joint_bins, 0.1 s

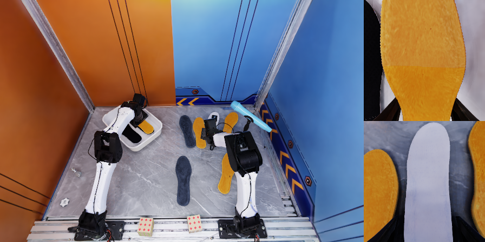R joints 13 122 70 2 17 18, 507 -236 14, 68 -14 -72, -20 -98 1, 74. L joints -12 152 142 -58 -12 -58, 588 216 48, 41 13 -90, 71 -67 23, 63. Camera -129 -56 878, 65 0 -76, -1 -100 -1

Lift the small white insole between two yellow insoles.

128 128 128 128 128 128 204 128 128 129 127 128 128 115
